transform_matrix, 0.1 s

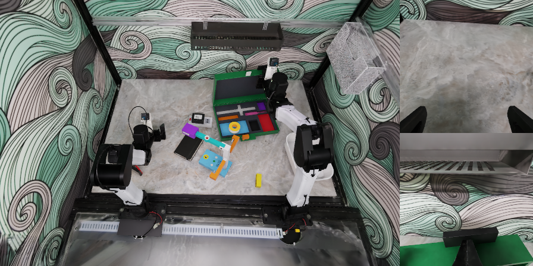R 595 -219 258, 99 8 -10, 8 -100 0, 0. L 392 303 71, 90 -3 -43, 0 -100 7, 92. Camera -159 45 956, 50 3 -86, 3 -100 -1
right matrix: 0.098 0.077 0.992 0.595 0.003 -0.997 0.077 -0.219 0.995 -0.004 -0.098 0.258; gripper: 0.000
left matrix: 0.428 0.003 0.904 0.392 0.065 -0.997 -0.028 0.303 0.901 0.071 -0.427 0.071; gripper: 0.092

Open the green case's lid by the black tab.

right matrix: 0.067 0.086 0.994 0.601 0.000 -0.996 0.086 -0.210 0.998 -0.006 -0.067 0.261
left matrix: 0.428 0.003 0.904 0.393 0.065 -0.997 -0.028 0.303 0.902 0.071 -0.427 0.071
